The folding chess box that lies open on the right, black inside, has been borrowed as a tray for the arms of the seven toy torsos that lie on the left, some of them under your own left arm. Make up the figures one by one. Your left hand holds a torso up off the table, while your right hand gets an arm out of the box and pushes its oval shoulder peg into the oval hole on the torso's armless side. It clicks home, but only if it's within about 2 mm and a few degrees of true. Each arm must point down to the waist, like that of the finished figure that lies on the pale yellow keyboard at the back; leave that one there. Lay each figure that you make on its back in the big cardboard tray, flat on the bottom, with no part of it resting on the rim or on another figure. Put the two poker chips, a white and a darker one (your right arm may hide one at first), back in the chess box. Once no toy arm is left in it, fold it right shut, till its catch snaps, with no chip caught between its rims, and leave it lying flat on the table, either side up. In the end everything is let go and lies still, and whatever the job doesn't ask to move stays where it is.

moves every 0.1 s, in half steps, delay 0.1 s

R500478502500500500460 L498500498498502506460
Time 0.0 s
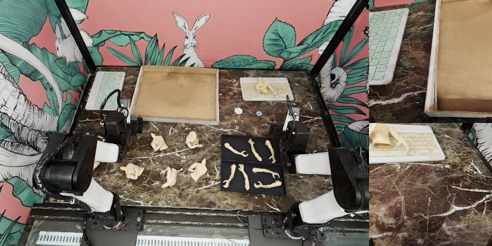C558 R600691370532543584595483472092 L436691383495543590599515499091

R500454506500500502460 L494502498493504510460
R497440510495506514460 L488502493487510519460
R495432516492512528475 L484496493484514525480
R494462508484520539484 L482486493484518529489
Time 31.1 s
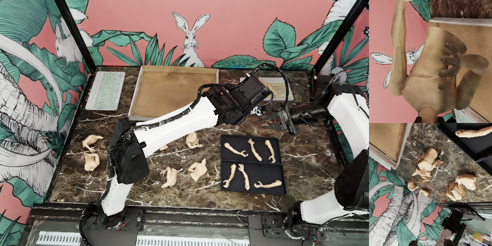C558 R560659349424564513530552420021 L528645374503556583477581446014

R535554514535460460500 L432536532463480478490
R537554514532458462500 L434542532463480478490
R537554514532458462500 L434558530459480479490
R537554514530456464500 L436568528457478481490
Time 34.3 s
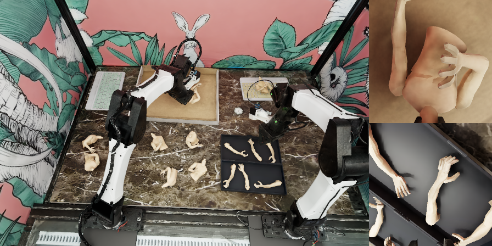C558 R570691348476596484584529546021 L497696406523593529574503433014

L466542460477504511490
R498498502 L466540460477504511490
L466538460479504509490
R498498502 L468536462479504509490
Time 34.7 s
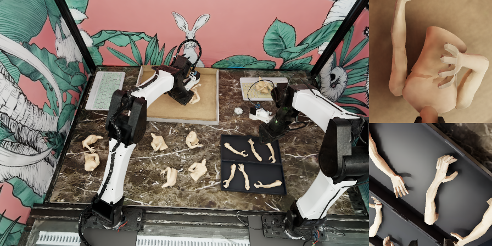C558 R570691348476596484584529546021 L496697405523593528574502433014

L474530464481504509490
L486512475488504505490
L495504484494504504490
L499502492
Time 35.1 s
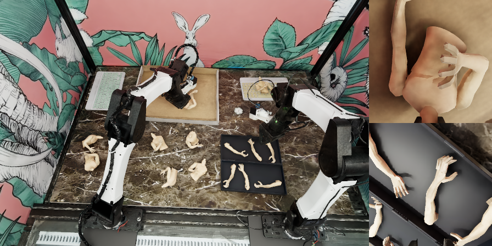C558 R570691348476596484584528547021 L493701402520596521574500433014

L499502492
L499502492
L499502492
L499502492
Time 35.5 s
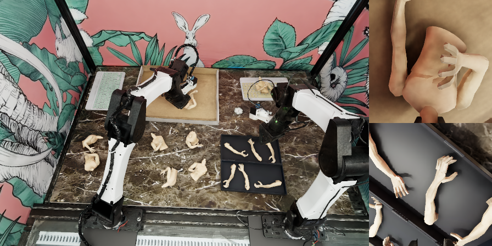C558 R570691348476596484584529547021 L493701402520596521573500432014

L498502494
L498502494
L498500496
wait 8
L498502498500498500515
L498502498500498500515
L500484502502500498512
L509450521514500493500
L510406527523500489500
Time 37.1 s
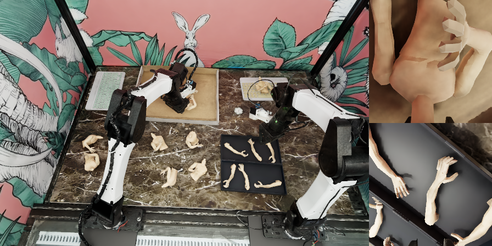C558 R570691348476596484584529546021 L491704397517597515573498432027

L508366527529500488500
L513350517531508488500
L519352509529516492500
L528384496528530498505
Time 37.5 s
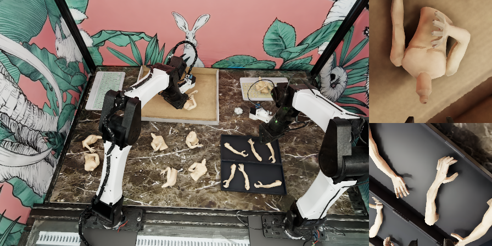C558 R570691348476596484584529546021 L490692396519596520573500431027

L531414482528542504505
L534438464528550508500
L531450460527552510500
L526454466530552508500
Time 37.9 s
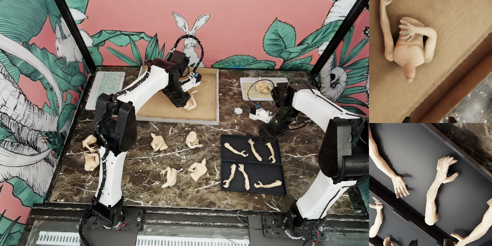C558 R570691348476596484584529546021 L493682390521595521558505419031

L526454474534552506500
L526454476536554506500
L528452476538554504500
L529454478538554504500
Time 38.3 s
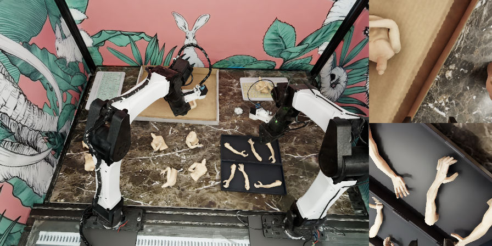C558 R570691348476596484584529546021 L494681379520596520535513407031

L527456478538554504500
L525460478538554502500
L522464475538554502500
L520466475538554502500
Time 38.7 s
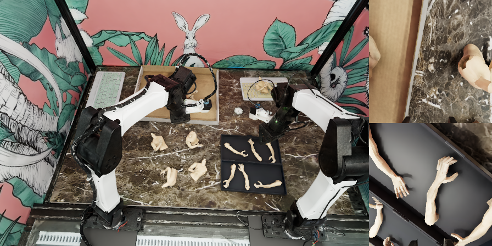C558 R570691348476596484584529546021 L495680369521595522508521403031

L521466477538554502500
L521468477538554502500
L519470479536552502500
L520470493532538498500
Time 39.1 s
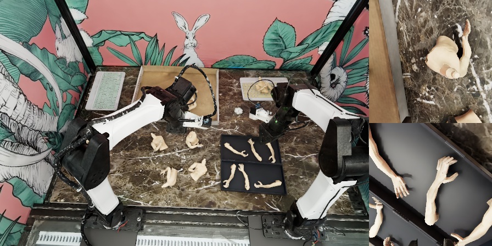C558 R570691348476596484584529546021 L494680359522594525480529406031

L520470499530534498500
L520474503528530496500
L518476501526528496500
L520474503524524496500
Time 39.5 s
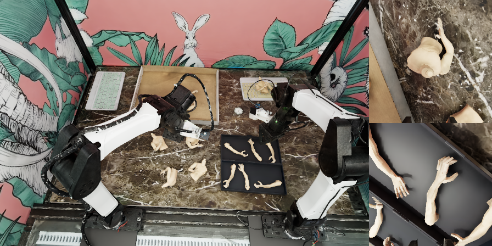C558 R570691348476596484584529546021 L494680354523594526463533413031

L522472507524522494500
L521472509524520494500
L520474507522518493500
L521474509523516491500
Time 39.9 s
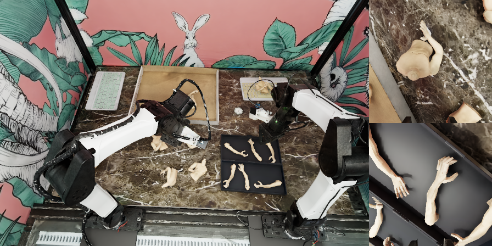C558 R570691348476596484584529546021 L493681351523593527453535419031

L521474511521516491500
L521474515519510491500
L525472522519506489500
L525470524517504489500
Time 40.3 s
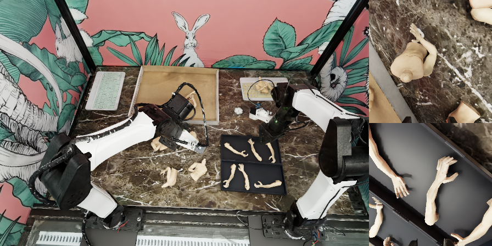C558 R570691348476596484584529546021 L492681349524593528448536423031

L525472524517502489500
L523470523515502489500
L523470523515502489500
L521472521513502489500
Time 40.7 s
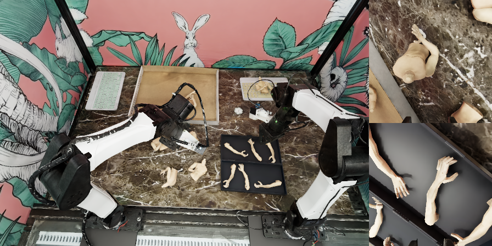C558 R570691348476596484584529546021 L493681349524592529447538424031

L517478517511500491500
L513484513506500494500
L509488509
L506492504
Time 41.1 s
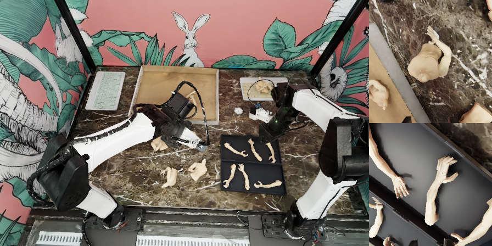C558 R570691348476596484584529546021 L495679351528590533448543426031

L504496502
hold
hold
hold
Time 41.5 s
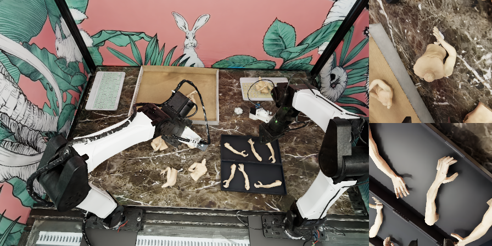C558 R570691348476596484584529547021 L496677352529589534449545427031

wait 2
L498504498
L498504498
L498504498
L498504498
R498512500 L502518504
R496524500 L507530510
R492546496 L515550519
R491562487 L520558525
R489564485 L519556523
R487560489 L513554519
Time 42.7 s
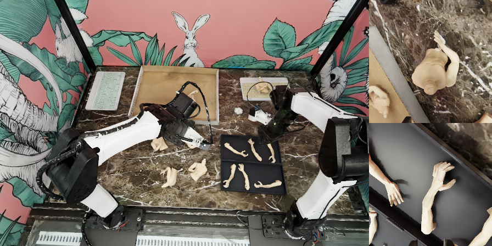C558 R570695348476596486584528546021 L498683354528590533448543426031

R489552491 L509548517
R491546489 L507542514
R491542487 L505538510
R491538487 L503534508
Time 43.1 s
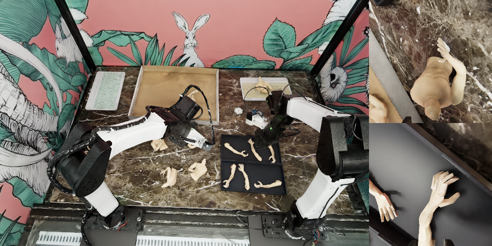C558 R568701348476596486584527547021 L501689357528590534448544426031

R491536485 L500534506
R493532486494500502500 L498530504
R493532484494500502500 L496526500
R491532483492500501500 L494522500
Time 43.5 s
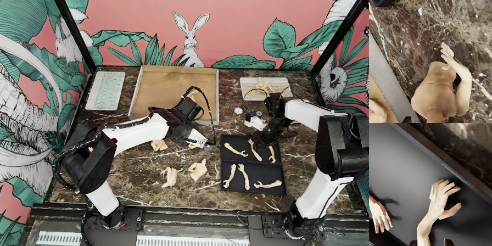C558 R568704348476596487584527547021 L502691358529589534449544427031

R493530482492500499500 L492520498
R493526482492500499500 L492520498
R495522482492500499500 L492522496
R497520482492500499500 L490522495
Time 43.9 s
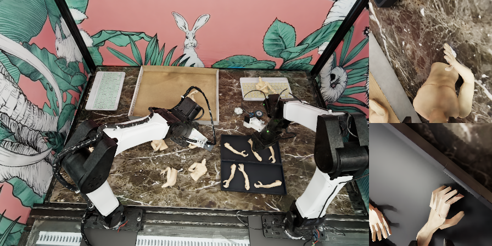C558 R567705348476596487584527547021 L502691358529589535449545427031

R497518482492500499500 L492518496
R497518482492498499500 L496510498
R497516484494498502500
R499510490
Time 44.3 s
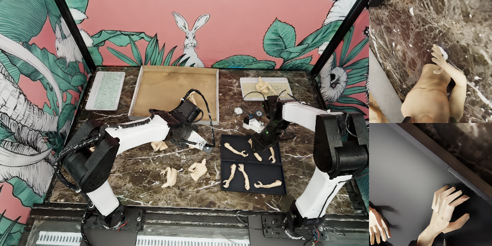C558 R567707347476596485584528546021 L501694357528590534448544427031

R500504496
R500502496
R500502496
R500502496
R500502496
R500502496
R500502496
R500504496
R500502496
R500502496
R498504496498500500480 L500500498500500500469
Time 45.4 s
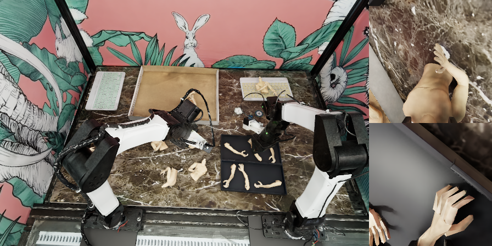C558 R567707347476596485584528546021 L501694358528590534448544427031

R496506494498500500480 L498500498500500500469
R496506496498500500490 L498500498500500500487
R496506496498500500490 L498500498500500500487
R496506496500500500490 L500500498500500500487
